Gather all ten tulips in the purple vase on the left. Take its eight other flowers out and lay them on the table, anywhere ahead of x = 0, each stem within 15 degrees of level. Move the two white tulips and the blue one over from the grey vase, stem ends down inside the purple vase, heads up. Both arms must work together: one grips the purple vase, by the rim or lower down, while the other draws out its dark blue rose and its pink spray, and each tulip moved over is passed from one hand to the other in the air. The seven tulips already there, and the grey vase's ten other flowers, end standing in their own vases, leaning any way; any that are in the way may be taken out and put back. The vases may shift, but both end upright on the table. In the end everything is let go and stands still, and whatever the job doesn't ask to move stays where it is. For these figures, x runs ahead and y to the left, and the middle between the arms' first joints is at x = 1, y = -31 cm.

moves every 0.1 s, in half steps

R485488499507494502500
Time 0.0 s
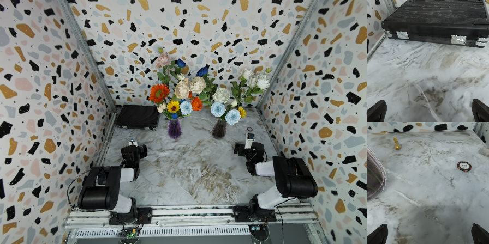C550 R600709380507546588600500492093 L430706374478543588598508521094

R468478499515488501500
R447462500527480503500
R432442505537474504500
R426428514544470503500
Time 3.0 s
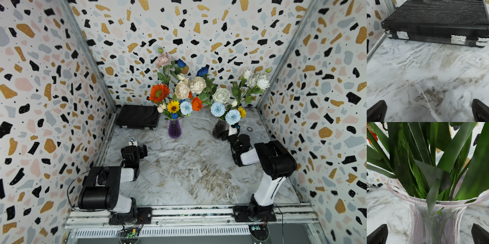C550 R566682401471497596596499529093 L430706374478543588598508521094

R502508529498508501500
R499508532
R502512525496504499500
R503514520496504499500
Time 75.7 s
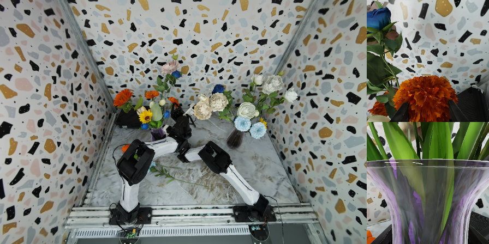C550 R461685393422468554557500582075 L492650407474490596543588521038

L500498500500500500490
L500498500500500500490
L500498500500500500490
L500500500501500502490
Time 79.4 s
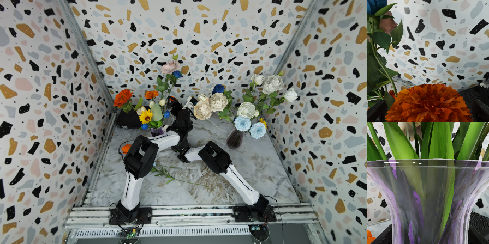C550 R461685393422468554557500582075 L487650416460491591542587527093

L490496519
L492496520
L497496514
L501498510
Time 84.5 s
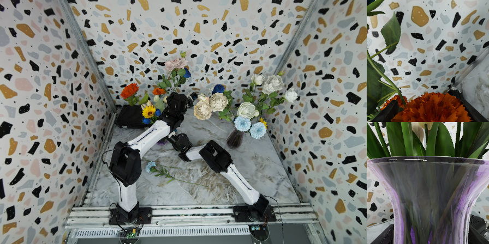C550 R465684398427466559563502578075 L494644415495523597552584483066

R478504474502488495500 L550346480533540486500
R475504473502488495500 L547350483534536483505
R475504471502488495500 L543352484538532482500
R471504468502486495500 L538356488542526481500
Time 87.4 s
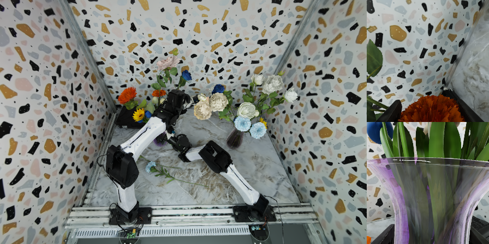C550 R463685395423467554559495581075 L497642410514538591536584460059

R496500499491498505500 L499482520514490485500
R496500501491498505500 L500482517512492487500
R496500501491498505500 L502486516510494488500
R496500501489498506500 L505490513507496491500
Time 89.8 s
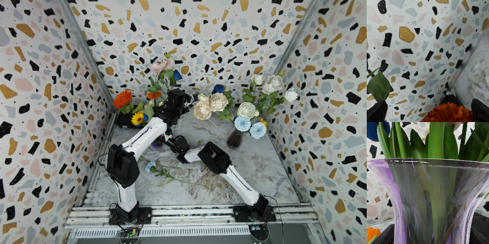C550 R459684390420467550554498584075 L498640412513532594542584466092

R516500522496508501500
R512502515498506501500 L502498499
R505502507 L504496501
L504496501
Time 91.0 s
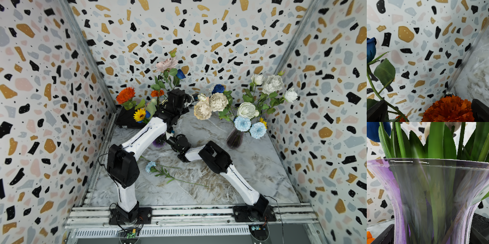C550 R461684394422468554557500582075 L498640412513532594542584465092

R498502494
R498502494
R499502496
R499502496
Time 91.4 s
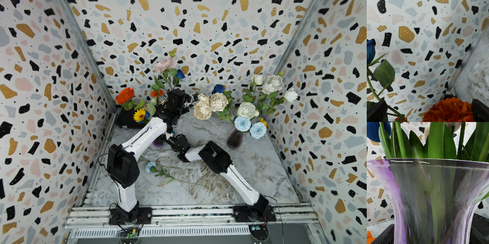C550 R461684393422468554557499582075 L498640412513532594542584466092

R499502496
R499502496
R499502496
L498494482
L495490463
L490488444502496499500
L486486431506492498500
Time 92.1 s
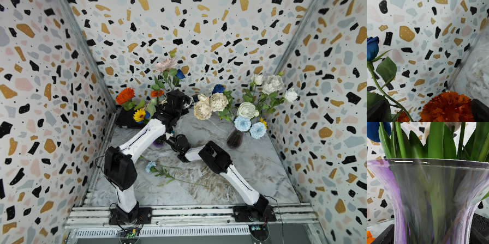C550 R461684393422468554557499582075 L498639407513532594543584466092

L486502443513482495500
L483522464521470493500
L479540488524462491500
L477544502526458491500
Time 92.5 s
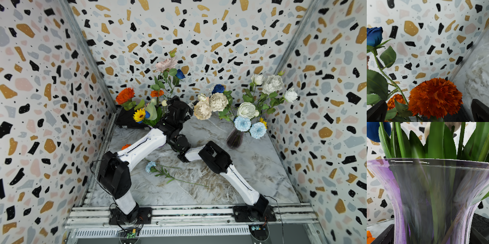C550 R461684393422468554557499582075 L498643401505524597548585477092

L477520508524466491500
L481516511523468492500
L484524510519472493500
L488536507514474497500
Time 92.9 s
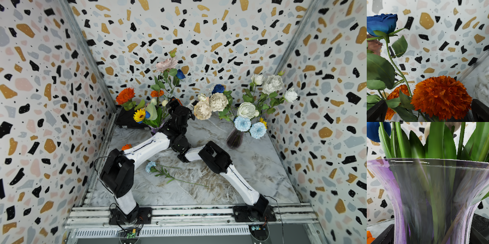C550 R461684393422467553557499582075 L496643402492511599555584495092

L491544505510478499500
L491540503508480499500
L490538501509480501500
L492540501507480502500
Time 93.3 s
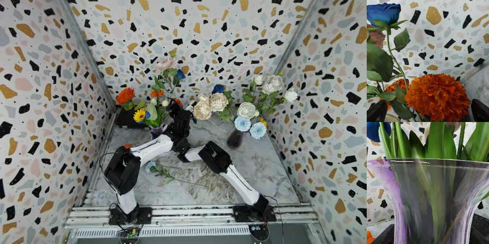C550 R461684393422467553557499582075 L495646403484505599558581505092

L494540502503484503500
L496536501500488506500
L494532500496492508500
L495530498494494508500
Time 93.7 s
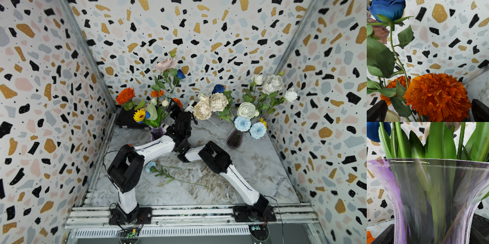C550 R461684393422467553557499582075 L495646403480501598559580511092

L497534499493496509500
L499536498493498511500
L500532500493498509500
L503524501494498506500
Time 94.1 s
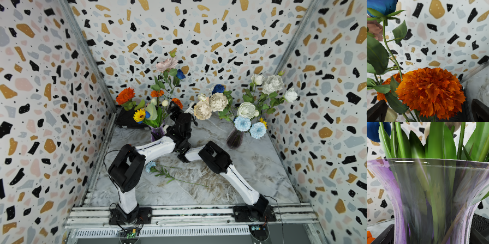C550 R461684393422467553557499582075 L494650403479503598557582510092

L503512501
hold
hold
hold
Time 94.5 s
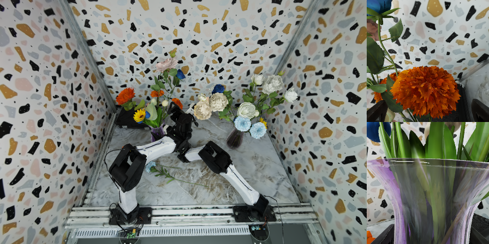C550 R461684393422467553557499582075 L494651403478504598556582509092

hold
hold
hold
L500496500
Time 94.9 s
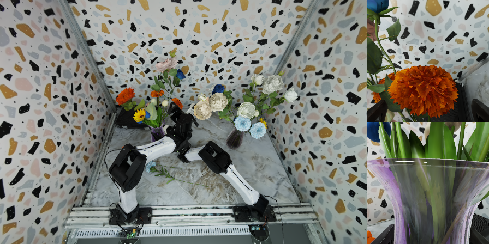C550 R461684393422467553557499582075 L494651403478504598555583509092

L500494500
L500494500
L498490505508494506496
L496486512515488512500
L492484524520484514500
L490478531520484514500
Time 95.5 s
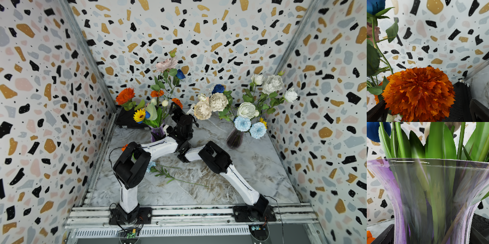C550 R461684393422467553557499582075 L495653405474499597549586513089

L487468528521486512500
L483460523518490504500
L480462520515492499500
L482470521510494499500
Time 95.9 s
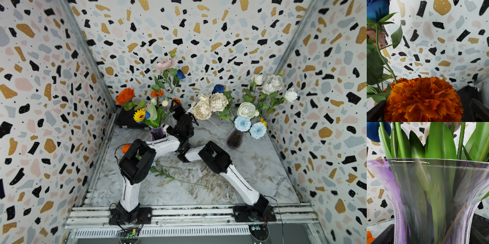C550 R461684393422467553557499582075 L494650408470493595544587521089

L485478522508496497500
L487488522
L487494522
L490494519
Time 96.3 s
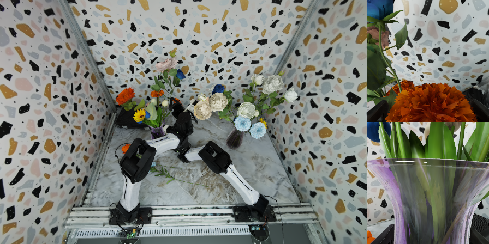C550 R461684393422467553557499582075 L492648411468491594544587523089

L494494513
L497496510
L499496509
L499496509
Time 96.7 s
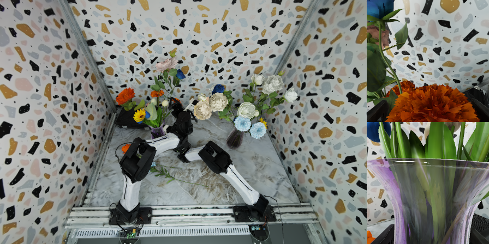C550 R461684393422467553557499582075 L492648411468491594545586523089

L499496509
L498498507
L499500504
hold
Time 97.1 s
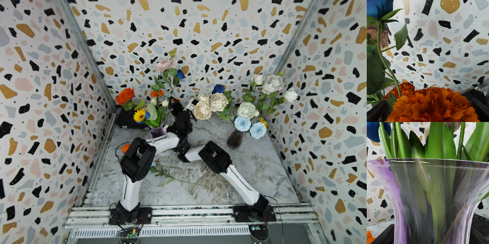C550 R461684393422467553557499582075 L491648412468491594545586523089

hold
hold
hold
hold
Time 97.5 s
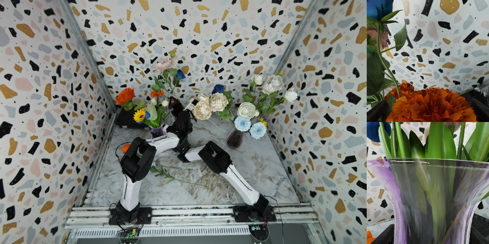C550 R461684393422467553557499582075 L491648412469491595545586523089

L500498500500500500495
L500498500500500500495
L500498500500500500490
L500498500500500500490
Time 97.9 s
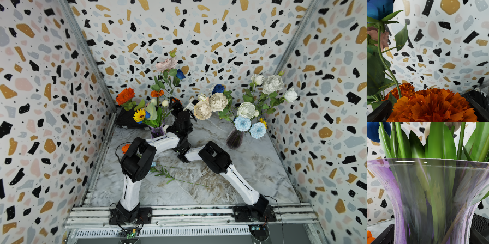C550 R461684393422467553557499582075 L491648412469490594545586524079

L498500501500500500490
L498500501500500500490
L498500501500500500490
L500500500500500500490
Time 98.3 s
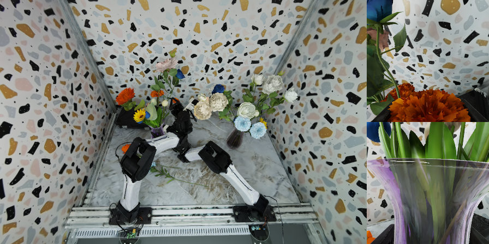C550 R461684393422467553557499582075 L491648413469490595545586524065

L500500500500500500490
L500500500500500500490
L500500500500500500495
L499482490501508491495
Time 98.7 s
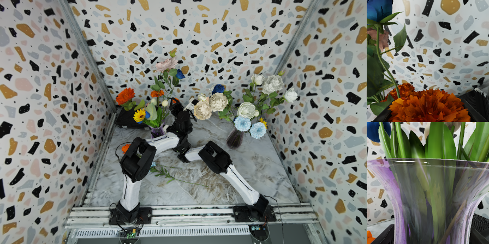C550 R461684393422467553557499582075 L491648413469490595545586524064

L497466480501518485495
L492438465503528473505
L489414451506536464500
L492386448508536463500
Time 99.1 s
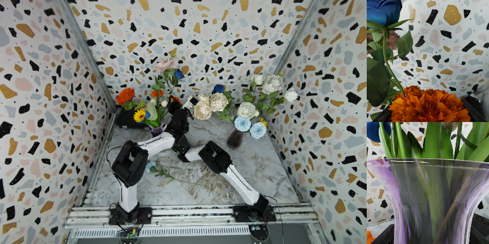C550 R461684393422467553557499582075 L491639409479491597557580519064

L500378451506534468500
L512382464502526482500
L524374472503520490500
L524364466508518493500
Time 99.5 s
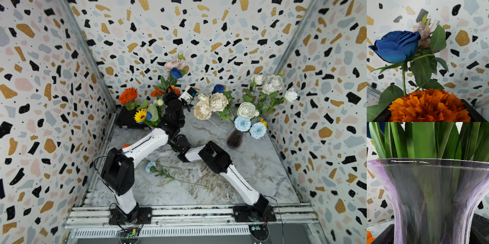C550 R461684393422467553557499582075 L491621406488490599565575515064

L518360455511516494500
L518354438514520497500
L517336424520522497500
L509366431519518495500
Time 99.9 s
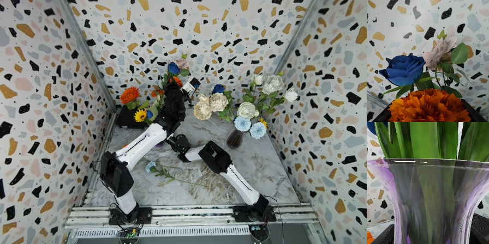C550 R462684394422467554557500582075 L494605402494487599564575513064

L518370421521524499500
L532378412518530504500
L548376402519536510500
L549372393520538514500
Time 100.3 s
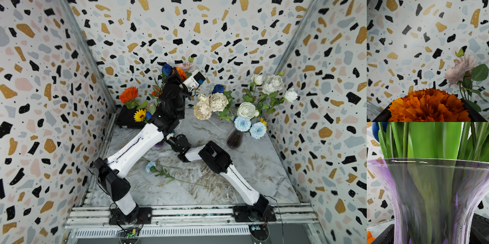C550 R461684393422467553557499582075 L499590393507480598563577511064

L544372386521540516500
L541374383521540518500
L535382379519538519500
L533394380516538520500
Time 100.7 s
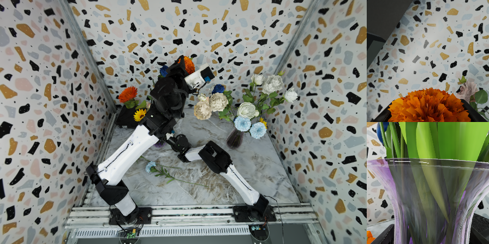C550 R461684393422467553556499583075 L507570378526471592560580508064

L528432382503530509500
L519466387492522501500
L514498397480514497500
L500510434480504497500
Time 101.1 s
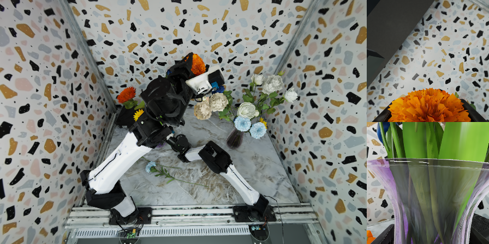C550 R461684393422467553556499583075 L513562360541471587561580498064

L470530451474496492500
L443550459466494489500
L441550460468494488500
L431552474471494489500
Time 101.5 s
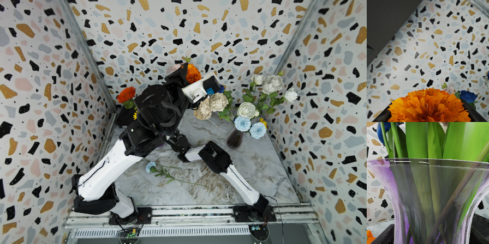C550 R461684393422467553556499583075 L508566353539480590564576489064

L428562494472494493500
L429580510470494498500
L446568511477496500500
L453566506478500497500
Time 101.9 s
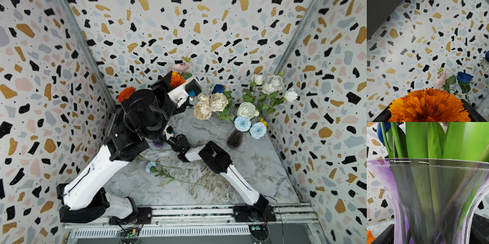C550 R461684393422467553556499583075 L497575355534490593566574484064

L453568504478504497500
L441576506476502498500
L453558500480504497500
L454556497479504495500
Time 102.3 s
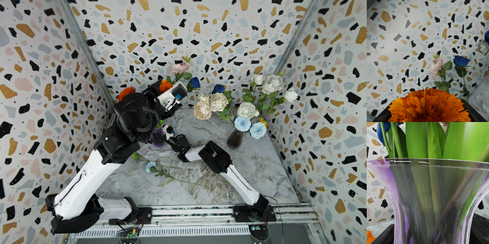C550 R461684393422467553556499583075 L488583357532498595567571479064

L455562499477506495500
L444580505474504499500
L460566500478506499500
L463564496480506497500
